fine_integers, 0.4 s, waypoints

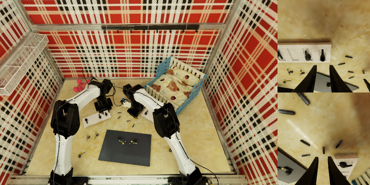R 388 -38 38, -1 -1 -100, 81 -59 0, 22. L 403 162 60, 0 1 -100, 40 -92 -1, 30. Camera -118 -56 885, 64 0 -77, 0 -100 0
38809,-3788,3835,27935,14290,-177,2214,40339,16178,5972,-30686,-6436,41,2952

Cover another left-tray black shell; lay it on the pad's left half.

39152,-3628,2433,27641,14845,-200,2121,40816,16559,4975,-30613,-6704,81,3018
